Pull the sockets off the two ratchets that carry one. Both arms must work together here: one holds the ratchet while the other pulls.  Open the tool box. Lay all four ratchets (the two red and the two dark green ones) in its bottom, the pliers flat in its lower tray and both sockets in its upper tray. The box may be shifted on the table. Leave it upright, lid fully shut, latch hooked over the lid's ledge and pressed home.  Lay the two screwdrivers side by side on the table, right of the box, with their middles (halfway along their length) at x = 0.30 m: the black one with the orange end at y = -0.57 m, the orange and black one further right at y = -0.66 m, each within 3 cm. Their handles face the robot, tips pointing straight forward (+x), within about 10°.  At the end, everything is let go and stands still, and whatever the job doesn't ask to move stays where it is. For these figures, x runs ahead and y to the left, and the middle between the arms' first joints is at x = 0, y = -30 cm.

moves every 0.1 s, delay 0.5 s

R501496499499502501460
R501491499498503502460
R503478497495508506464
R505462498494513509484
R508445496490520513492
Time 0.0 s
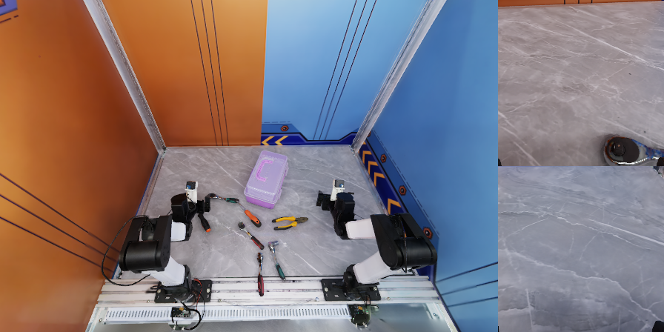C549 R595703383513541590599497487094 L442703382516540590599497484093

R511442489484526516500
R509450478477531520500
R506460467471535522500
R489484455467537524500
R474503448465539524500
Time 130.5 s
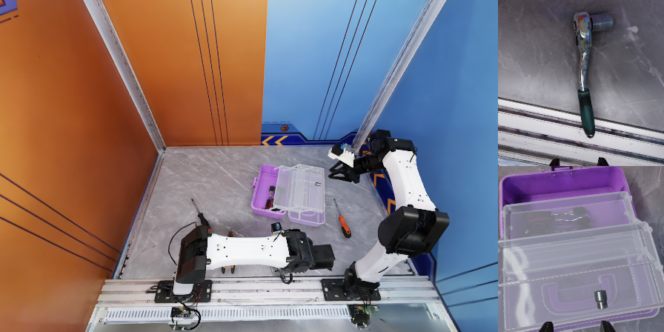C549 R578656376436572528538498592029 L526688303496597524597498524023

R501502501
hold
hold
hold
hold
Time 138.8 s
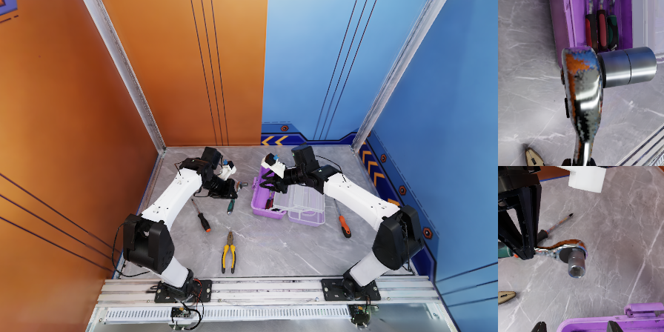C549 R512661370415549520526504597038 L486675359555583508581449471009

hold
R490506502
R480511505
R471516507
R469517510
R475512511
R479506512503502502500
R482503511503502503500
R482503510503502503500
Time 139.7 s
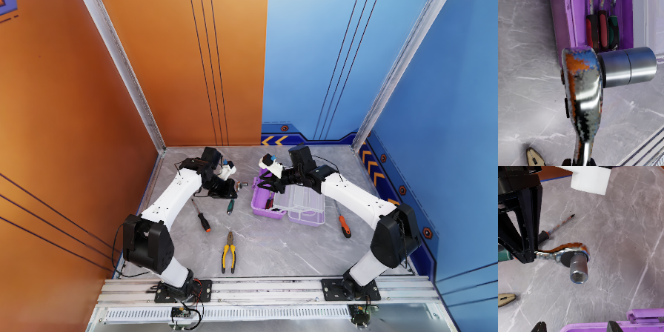C549 R507664370415550518524505597038 L485675360554584509582450471009

R484503508502502502500
R485503508502502502500
R490500507502502502500
R494498506
R497497505
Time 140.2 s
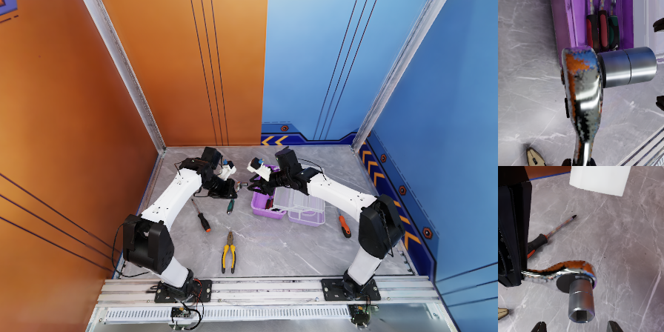C549 R498670372415550518524506597038 L485675360554584509582450471009

R498497504
R498497503
R498498503
R498499502
R499501500
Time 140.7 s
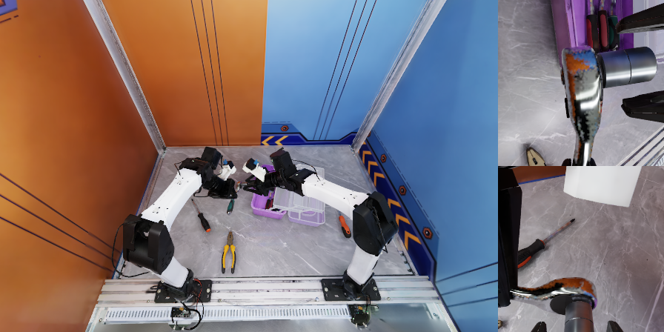C549 R495671373415550519524505597038 L485675360554584509582450471009

hold
hold
hold
R501501499499500499463
R501501499499500499463
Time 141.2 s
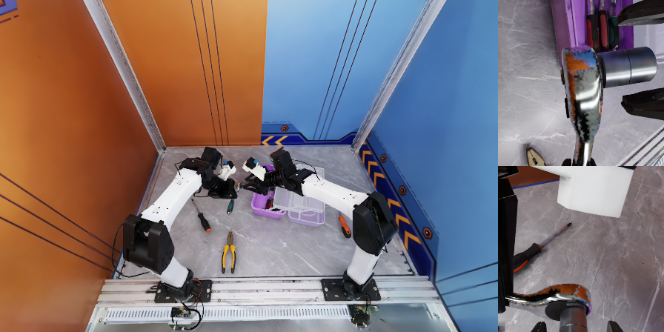C549 R495670374415548520525504597038 L485675360554584509582450471009

R501501500500500499484
R501501500500500499484
R501501500500500499484
hold
hold
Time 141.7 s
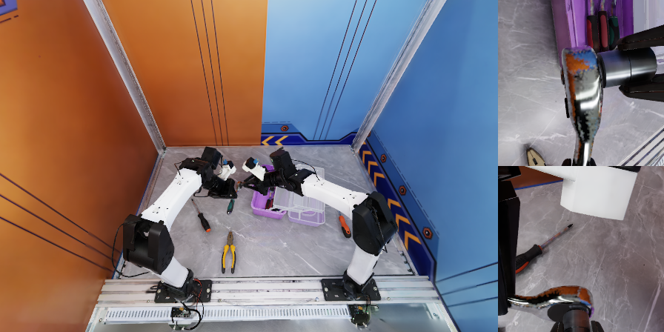C549 R494670374415548520525504597017 L485675360554584509582450471009

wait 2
R504500499 L496503500499499501492
R507498498 L493505501498497502492
R509497497 L490507502498496504492
R511495496 L486509503497495505492
R514493495 L483511503497493507492
R517492494 L480513504496492508492
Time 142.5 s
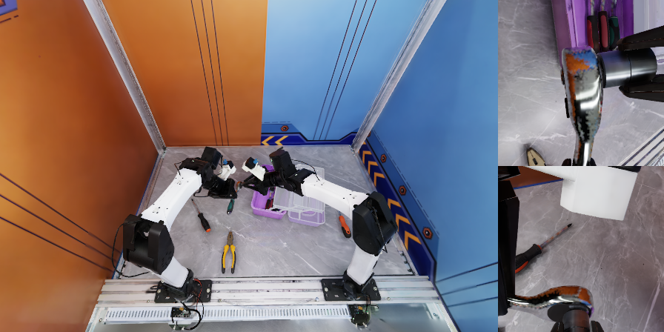C549 R494670374415549520525504597017 L485675360554584509582450471009

R519490494 L476515505496491509492
R521489494 L473517506496489510492
R520490494 L473517506496489511492
R516491494 L477516505496491509492
R507493491 L489510500497496506492
R503496490500497502490 L494508499497498504492
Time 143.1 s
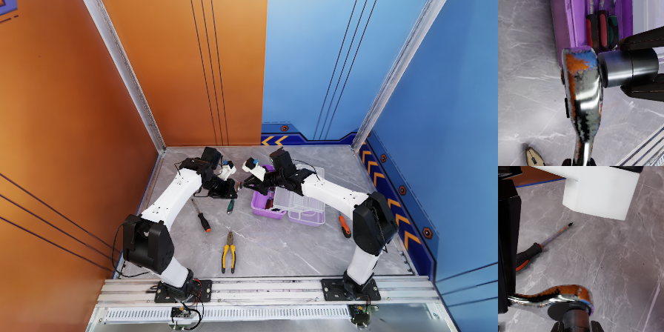C549 R495670374415549520524503597017 L486675359555583508581449471009

R503495491500497502490 L496508498497499503492
R502494493500498502490 L496508498497499503492
R501493496 L497507498497499502492
R501495498 L498506499497499502492
L499506499
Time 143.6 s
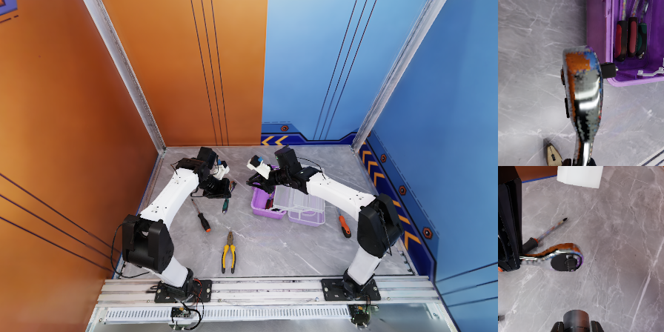C549 R500669374416551521527504596017 L479677362547587512587456479009

L500505500
R500501502 L500503500
hold
hold
hold
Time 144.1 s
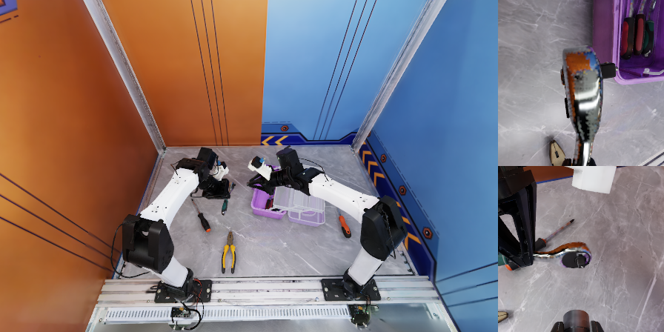C549 R500667372415549519525505597017 L478679361545589511589458481009

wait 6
R512494498
R524488495
R538485493500500497490
R546482488500498494490
R560493488497496484490
R572505489494495474490
R582513491492495467490 L512502509502500503492
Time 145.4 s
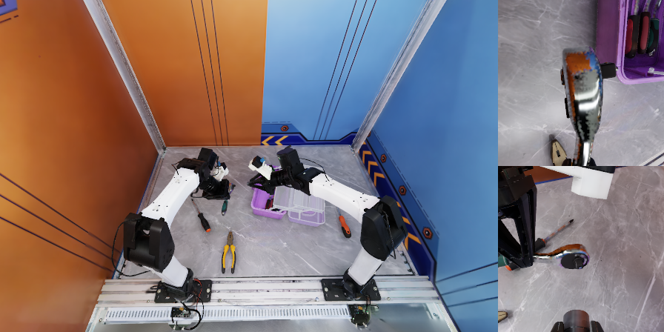C549 R503667373415549520526505596017 L478679361544589510589458482009

R589523488489494462490 L524504517503500507492
R592536484485494458490 L542506531506500512492
R595541481483494456490 L553502545510499515492
R588536479483494458490 L554498552514497516492
R581528479485494462490 L550498552514495516492
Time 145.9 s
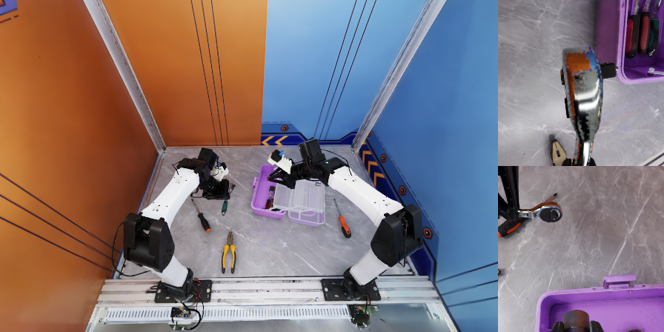C549 R527659376425561524529498596017 L478680361544589510589458482009

R563521480487494470490 L540498546513494515492
R549517481488495476490 L534498540511494515492
R530512483489495484490 L524498531509495514492
R517508485491496490490 L518497525508495513492
R509506487492497493490 L510496517506496511492
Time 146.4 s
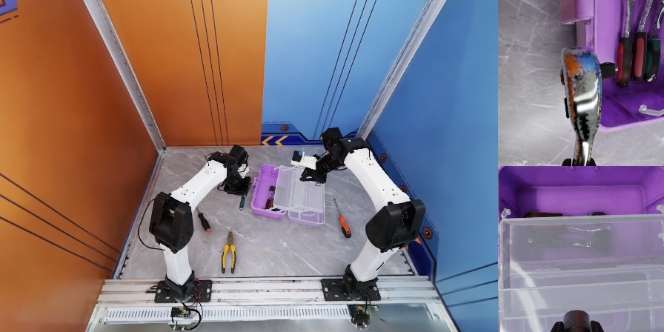C549 R559667378460590517527494596017 L499686373528595511594476475009

R506505487493498495490 L506494513505496509492
R505505488493498496490 L501493509504497507492
R504505489493498497490 L499493507504498505492
R503504490494499498490 L497493505503498504492
R502503492495499498490 L498493505503498504492
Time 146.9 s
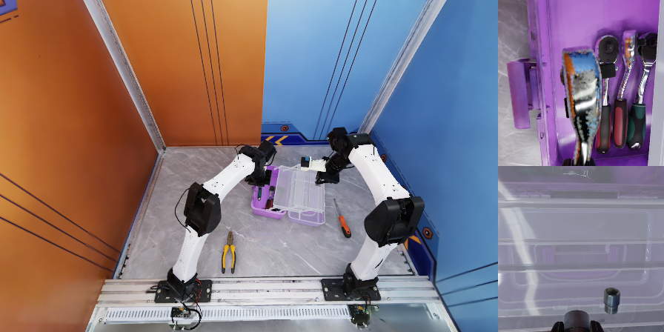C549 R570670376476596512523493597017 L514689385514597520597491476009

R501501494497500499490 L499492505504499503492
R500501497 L499493504504499502492
L498493503504499502492
L498493503503499502492
L498493503503499502492
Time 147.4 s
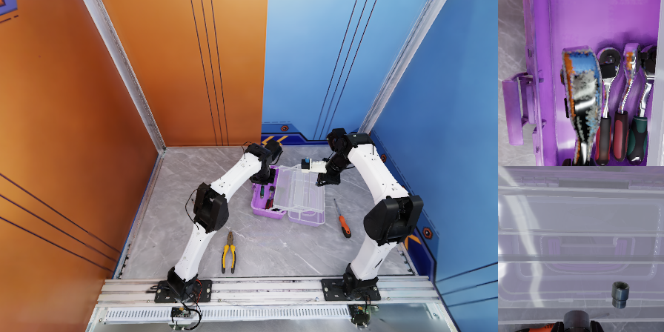C549 R571671374479597508522497598017 L515689387509597521597496477009

L499493502
L500496502
hold
hold
hold
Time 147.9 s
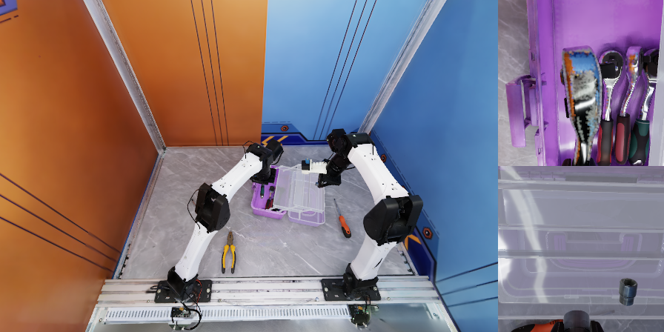C549 R572671373479598506522499598017 L515688387507597523597498477009

hold
L501502500
hold
hold
hold
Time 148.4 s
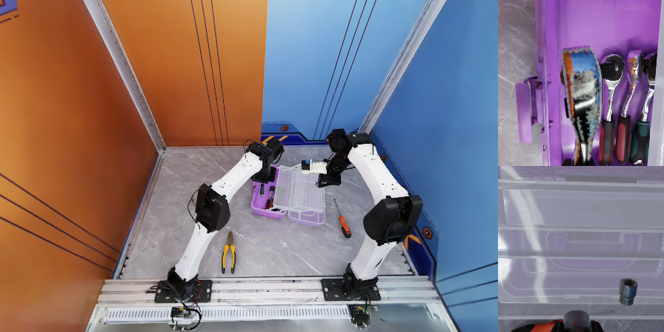C549 R572671373479598506522499598017 L515687388507597525597499478009

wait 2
R501512500498500495490 L503513500498500500492
R501523501497500489490 L505526500495500500492
R502529501496500486490 L507539500493500501492
R503529502497500486490 L508548498490500501492
R505523504499501490490 L507546497490500501492
R506519504501502494490 L506540496491500500492
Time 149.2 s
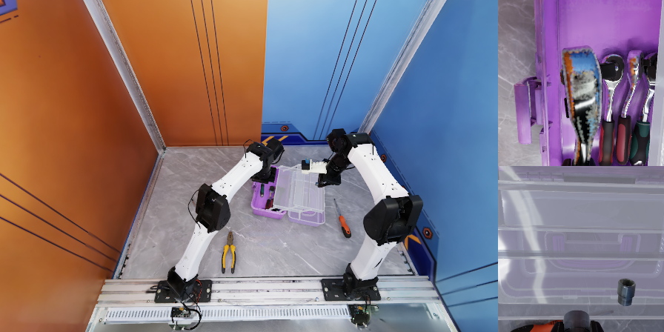C549 R572671374479598507522498598017 L515688388506597524598499478009

R505517504501502496490 L505531497494500499492
R503517503501501497490 L504525498495500498492
R502510503 L503524497495500499492
R501505502 L501526497495500499492
R501501502 L500522496495500500492
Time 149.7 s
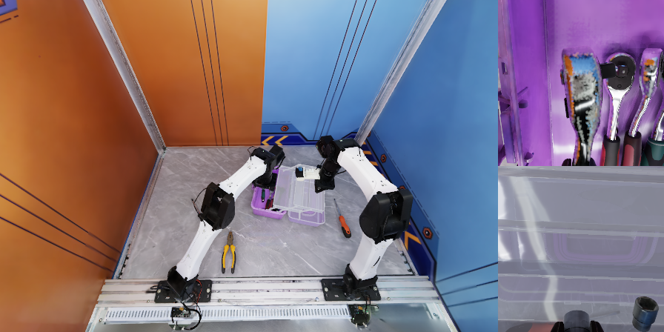C549 R572682373492600502520500598017 L516703388503599515598501478009

L499516496496500500492
L500509497497500499492
L499506498
L499505497
L499506496
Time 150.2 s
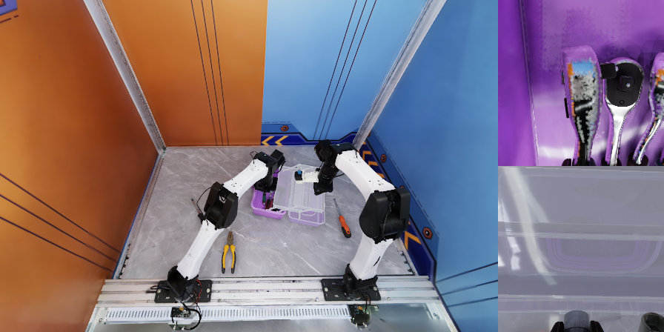C549 R572686374493600502521499598017 L518710388503599512598500478009

L499505496
L499503497
hold
hold
hold
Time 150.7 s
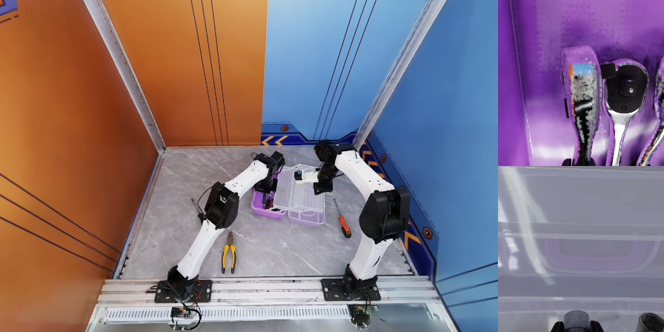C549 R572686374494600503521499598017 L518711388504599511598499478009

hold
hold
R500499499500500500515 L498500499500500501514
R500500499500500500514 L498500499500500501514
R501500499500500500513 L498500499500500501512
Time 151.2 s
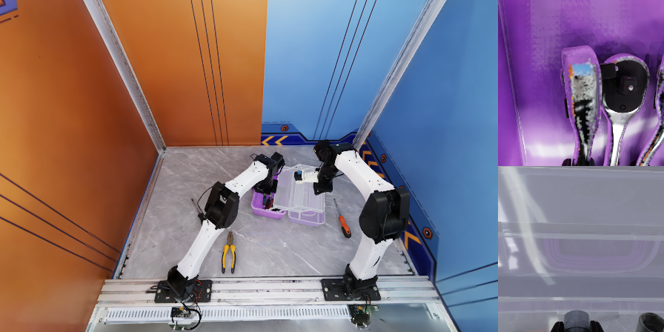C549 R572686374494600503521499598017 L518712387504599509597498478009

R500498500 L498500499
R499497501 L498500499
R499497501 L498500499
R499485501 L498483499502500499500
R499473501 L499466499504500497500
R500465502502500502500 L499448499507500495500
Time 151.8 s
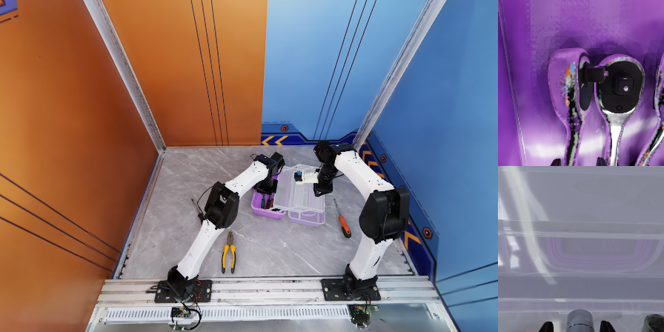C549 R572687374495600502521500598030 L518712387505599510597498478021

R502466500 L500430500511500492500
R505470497502503512500 L498429495512499491500
R506470497504505522500 L495437490511499492500
R510464500508507532500 L488458479509497495500
R507457502513506538500 L485474473508496496500
R501458502514504540500 L481484463508495497500
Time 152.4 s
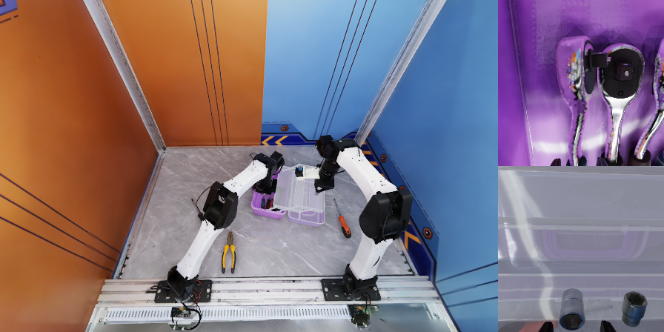C549 R572678375494600506521496598030 L518705386506599512597497478021

R496461504515502540500 L481484462510494495500
R492468506513500534500 L478482458512493494500
R491472507512499529500 L475483454513491494500
R489479506509498520500 L471484449514491495500
R490484505507497513500 L470487446513490495500
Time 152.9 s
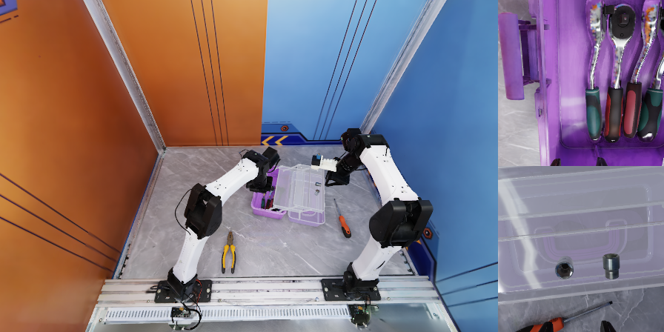C549 R580666374465592516536497593030 L508693373506599516598497480021

R492488503506497508500 L468489446512489496500
R494491503505497506500 L467490446511488496500
R495492503505498505500 L469492452509488497500
R496492503505498504500 L469494455507489498500
R498494502504499503500 L475495468505489499500
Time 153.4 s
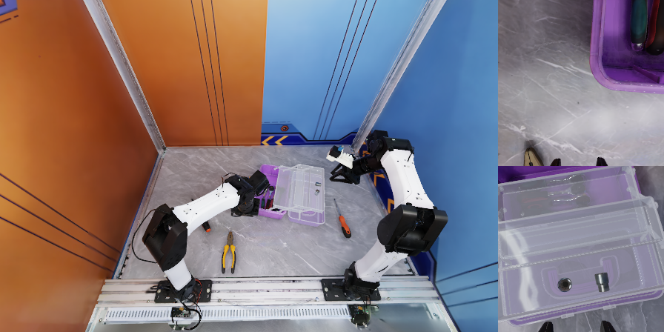C549 R580660375441577525541501591030 L493692346504597524599499485021

R499496501503499502500 L480497477504490500500
R500498501 L488497490503492501500
L494497497502494501500
L497496502502495500500
L499496503502497500500
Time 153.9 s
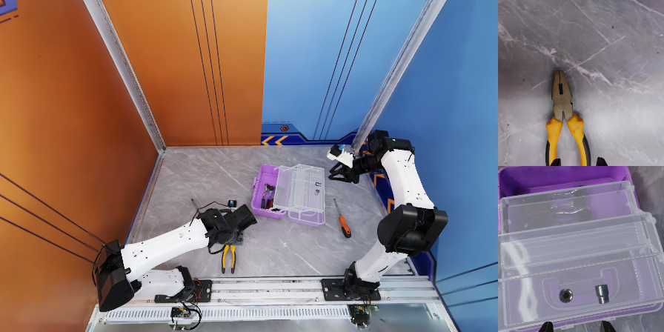C549 R579658376438574527539500592030 L481690323505594534600497492021

L500496503
L501496503
L501496502
L502496502
L502496502
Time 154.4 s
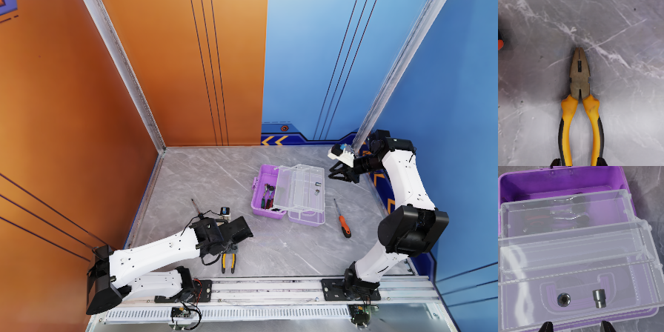C549 R579657376437572528538498592030 L478690320503594535600498498021

L503496502
L503496501
L503497501
L502498501
hold
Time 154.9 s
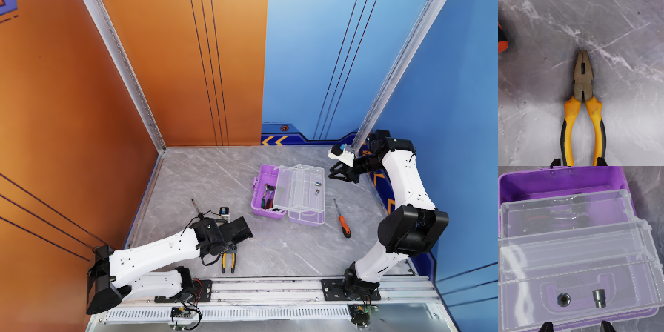C549 R579657376437572528538498592030 L477690321501593536600499499021

hold
hold
hold
L501514509500500500517
L502528518500500500517
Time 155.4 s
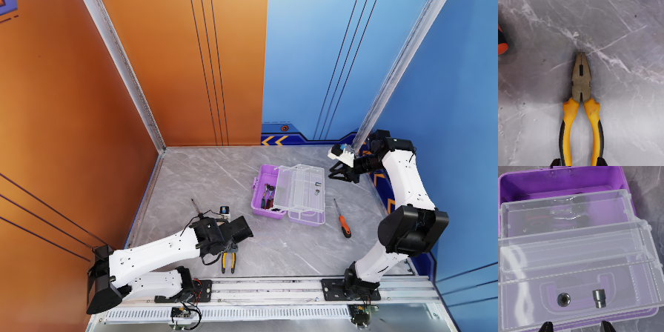C549 R579657376437572528538498592030 L478689321502593537600498499021

L502543526500501500510
L503553528
L507549522500504498500
L512542516501505496500
L513535509501505495500
L511532506501504495500
L508528503500503495500
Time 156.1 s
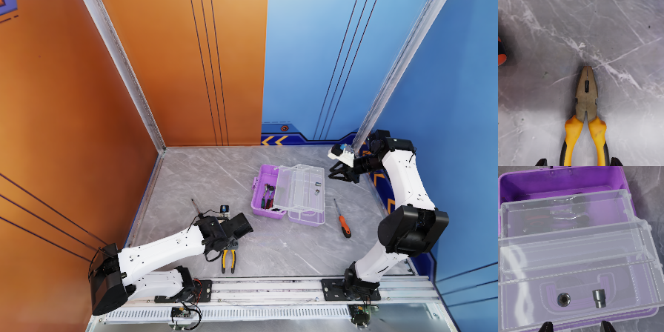C549 R579657376437572528538498592030 L476699327497593536600502503038

L506525501500502496500
L505518500500502496500
L504512499499502497500
L502508498499502498500
L501508497498502498500
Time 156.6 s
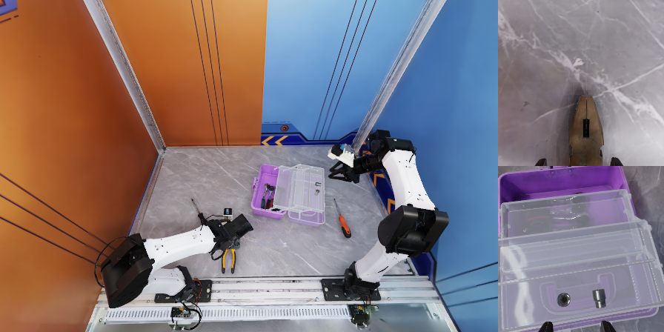C549 R579657376437572528538498592030 L478712331499593537600501500038

L499508496498502499500
L499508495498502499500
L498507495
L499504497
hold
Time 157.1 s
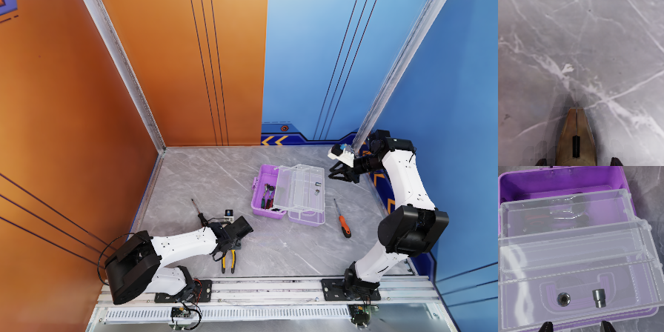C549 R579657376437572528538498592030 L479715332501592539600499500038

hold
hold
hold
hold
L500500500500500500462
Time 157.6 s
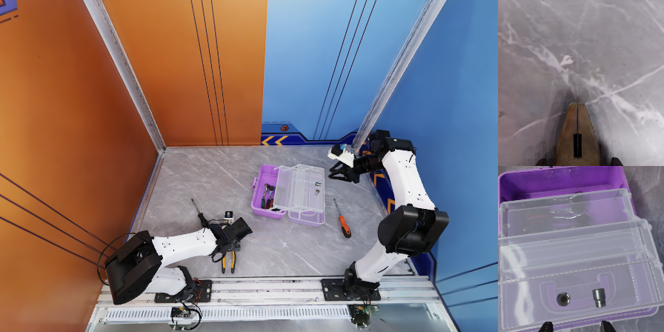C549 R579657376437573527538498592030 L479717331502593537600498499038

L500499500500500500462
L500499500500500500471
L499499500500500500471
L500499500500500500471
hold
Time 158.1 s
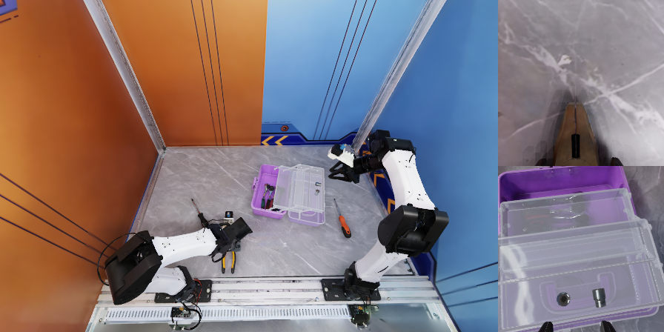C549 R579657376437573527538498592030 L479717331503593537600498498029

hold
L499487500
L499474500
L500456500
L503442503502502499490
L504432504502503499490
L501430503502504501490
L510439517501505503490
L519448531501506504490
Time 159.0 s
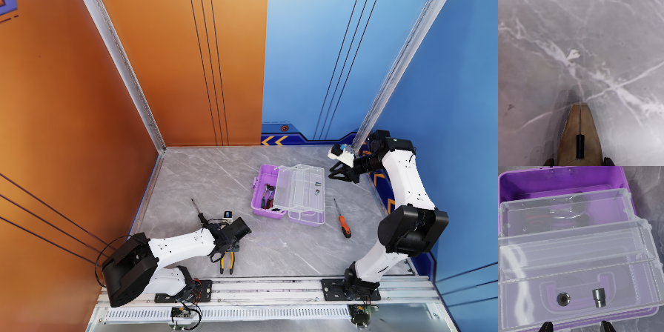C549 R579657376437573527538498592030 L478713330502593536600499498029

L532468548501506504490
L542482557501507503490
L548489562502508501490
L553488566504508499490
L556484569506508496490
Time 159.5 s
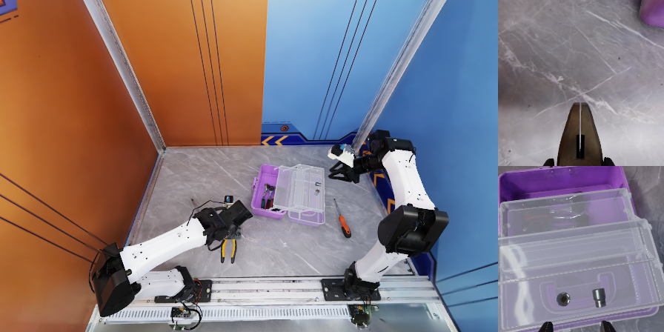C549 R579657376437573527538498592030 L483687337506591541600496495029

L557482570507508496490
L554483566506507496490
L550485561505507497490
L541488550504506498490
L533491542503505499490
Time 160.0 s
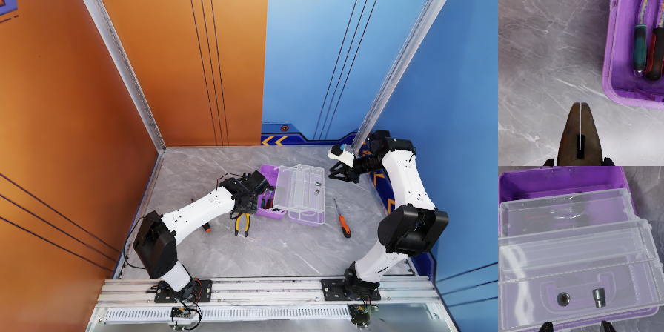C549 R579657376437573527538498592030 L499684360504592539599501488029

L527492534503504499490
L524493531503504498490
L520494524503503498490
L516495520503503498490
L512495513503502498490
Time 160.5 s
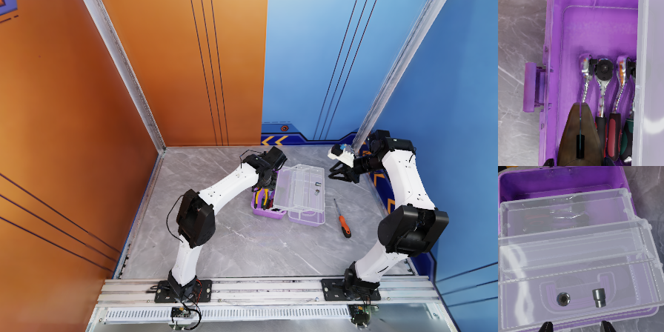C549 R579657376437573527538498592030 L517681384510589544598499481029

L509495509502502498490
L507495508
L508494508502501498490
L508495508502500498490
L507496507
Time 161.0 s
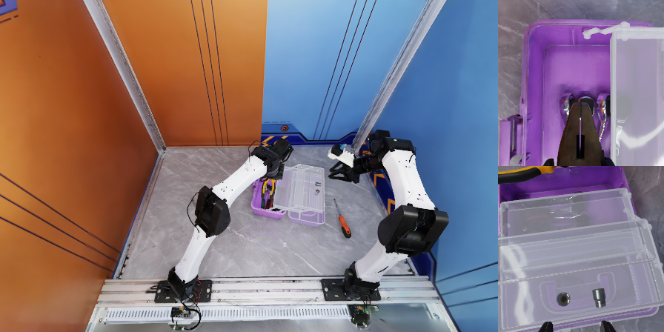C549 R579657376437573527538498592030 L524680394512588546598498478029

L506496506
L506496505
L506495506503500498490
L506495506503500497490
L506496506503500498490
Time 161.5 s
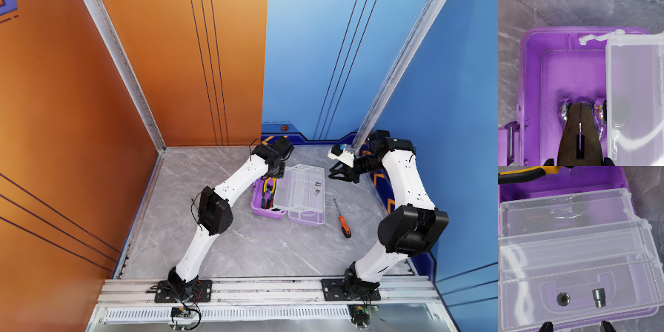C549 R579657376437573527538498592030 L525680395512588546597498477029

L506496506503500498490
L506496505503500498490
L504497504
L503498502
L502498502
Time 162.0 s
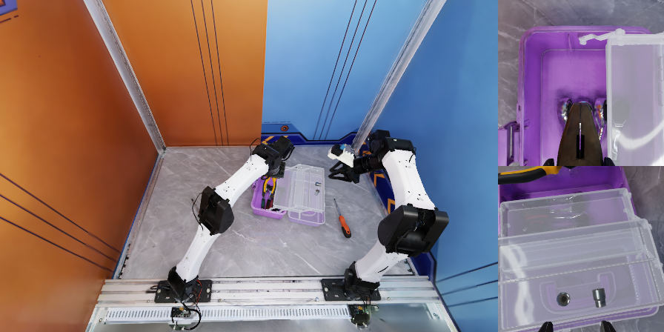C549 R579657376437573527538498592030 L525680395512588545597499477029

hold
hold
hold
L511504497499500498490
L521509495497501495490
